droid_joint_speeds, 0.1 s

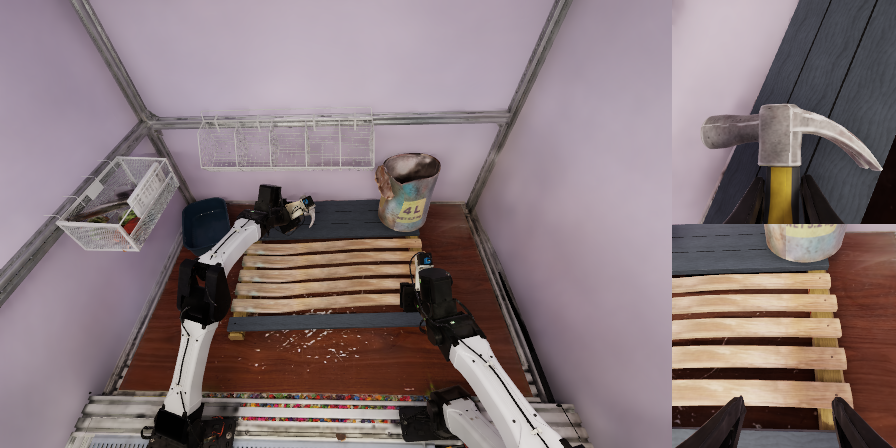R joints 9 53 34 -22 9 7, 294 -283 153, 76 -2 -65, -3 -100 0, 59. L joints -19 142 127 -26 12 51, 617 56 119, 63 -44 -64, -78 -38 -50, 25. Camera -85 -61 878, 65 -2 -76, -5 -100 -2

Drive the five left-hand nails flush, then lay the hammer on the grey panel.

[0.00, 0.00, 0.00, 0.00, 0.00, 0.00, 0.32, 0.02, 0.14, -0.03, 0.13, 0.12, 0.17, 1.00]
